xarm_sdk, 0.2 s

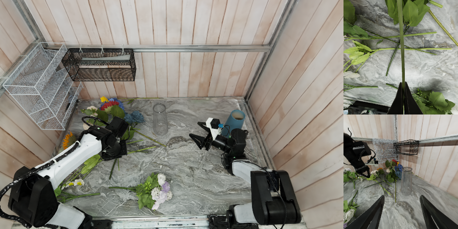R 343 -165 225, 57 82 -1, 82 -57 -2, 74. L 281 190 130, 23 5 -97, 19 -98 0, 3. Camera -117 -42 901, 63 -2 -77, -3 -100 0
right.set_servo_cartesian([343.0, -165.4, 225.1, -118.7, -88.6, -6.2])
right.set_gripper_position(669)
left.set_servo_cartesian([281.0, 189.8, 130.3, -179.8, -13.4, 10.8])
left.set_gripper_position(24)

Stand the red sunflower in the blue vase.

right.set_servo_cartesian([343.0, -165.4, 225.3, -118.5, -88.7, -6.4])
right.set_gripper_position(659)
left.set_servo_cartesian([272.6, 191.1, 133.9, -179.2, -12.8, 10.6])
left.set_gripper_position(0)
